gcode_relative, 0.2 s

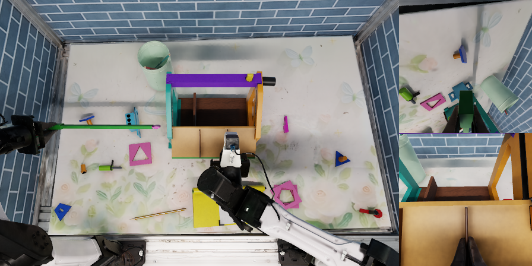R 307 -50 146, 87 -1 -50, -1 -100 0, 3. L 364 462 170, 48 -28 -83, 87 -1 50, 14. Camera 154 18 868, 26 2 -97, -1 -100 -2

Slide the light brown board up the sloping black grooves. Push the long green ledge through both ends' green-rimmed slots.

T1 G91 G1 X4.5 Y0.0 Z2.3 A0.0 B0.0 C0.0 S0.0
T2 G91 G1 X0.0 Y0.0 Z0.0 A0.0 B0.0 C0.0 S0.0
